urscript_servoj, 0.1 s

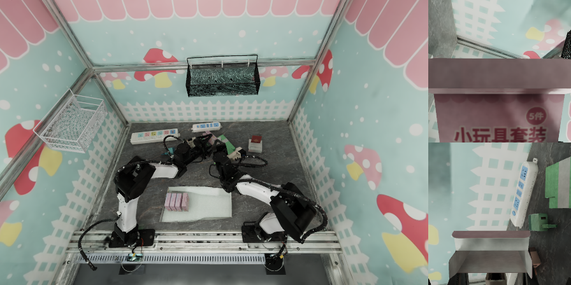R joints 41 78 38 20 33 92, 359 -117 186, 95 10 -29, -27 -19 -94, 92. L joints -39 120 62 57 12 -108, 424 -78 166, 64 -77 -1, 25 19 95, 65. Camera -152 -93 922, 60 0 -80, -3 -100 -2
servoj([0.7099, 1.3629, 0.6640, 0.3474, 0.5763, 1.6119]) # right
rq_move(2) # right
servoj([-0.6839, 2.0867, 1.0753, 1.0000, 0.2071, -1.8897]) # left
rq_move(77) # left

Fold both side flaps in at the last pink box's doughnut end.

servoj([0.7054, 1.3568, 0.6607, 0.3598, 0.5711, 1.6077]) # right
rq_move(1) # right
rq_move(89) # left
